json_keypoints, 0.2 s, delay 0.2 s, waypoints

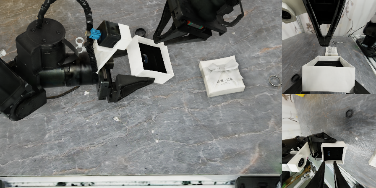R 244 -83 154, -10 63 -77, 14 -76 -64, 20. L 230 -46 89, 19 -96 -21, -98 -19 1, 68. Camera -113 -55 692, 42 2 -91, 0 -100 -2
{"right": {"points": [257.0, -158.6, 246.2, 241.8, -68.2, 166.3, 247.2, -98.3, 141.0]}, "left": {"points": [207.4, 69.5, 114.0, 186.4, -54.1, 89.0, 273.0, -37.2, 88.5]}}

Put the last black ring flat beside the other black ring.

{"right": {"points": [245.2, -156.3, 238.5, 231.2, -67.2, 156.8, 236.5, -99.0, 131.4]}, "left": {"points": [207.2, 69.4, 113.7, 188.2, -54.1, 89.6, 270.9, -37.7, 88.3]}}
